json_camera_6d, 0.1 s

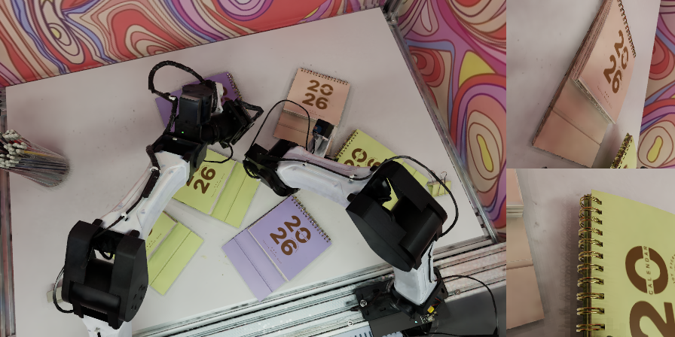R 188 -18 785, 70 -25 67, 70 42 -57, 14. L 1 -121 764, 71 -31 63, 46 -47 -75, 49. Camera 790, 0 -29 -96
{"right": {"position": [0.188, -0.018, 0.785], "rotation": [0.135, -0.872, -0.470, 0.703, 0.418, -0.575], "gripper": 0.014}, "left": {"position": [0.001, -0.121, 0.764], "rotation": [-0.533, -0.825, 0.187, 0.463, -0.470, -0.751], "gripper": 0.049}}

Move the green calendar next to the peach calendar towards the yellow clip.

{"right": {"position": [0.194, -0.007, 0.801], "rotation": [0.133, -0.878, -0.460, 0.693, 0.414, -0.590], "gripper": 0.000}, "left": {"position": [0.001, -0.121, 0.763], "rotation": [-0.533, -0.825, 0.189, 0.463, -0.471, -0.750], "gripper": 0.049}}
